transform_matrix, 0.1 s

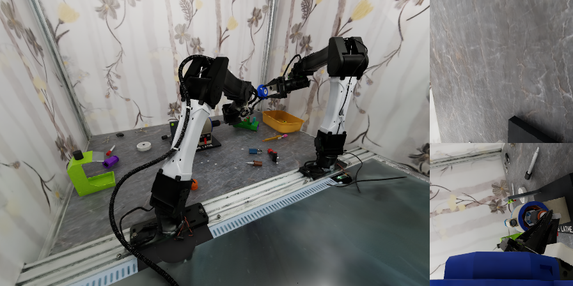R 368 -279 239, 41 87 -26, -24 -18 -95, 50. L 393 -71 105, 71 -3 -70, -71 0 -71, 12. Camera -328 326 430, 80 -37 -48, -42 -91 0
right matrix: 0.880 -0.240 0.410 0.368 -0.454 -0.175 0.873 -0.279 -0.138 -0.955 -0.263 0.239; gripper: 0.050
left matrix: -0.023 -0.705 0.709 0.393 -1.000 0.001 -0.032 -0.071 0.022 -0.709 -0.705 0.105; gripper: 0.012

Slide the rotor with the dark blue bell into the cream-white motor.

right matrix: 0.880 -0.239 0.410 0.368 -0.454 -0.174 0.874 -0.279 -0.138 -0.955 -0.262 0.239; gripper: 0.008
left matrix: -0.026 -0.706 0.708 0.394 -0.999 -0.001 -0.037 -0.071 0.026 -0.708 -0.705 0.107; gripper: 0.000
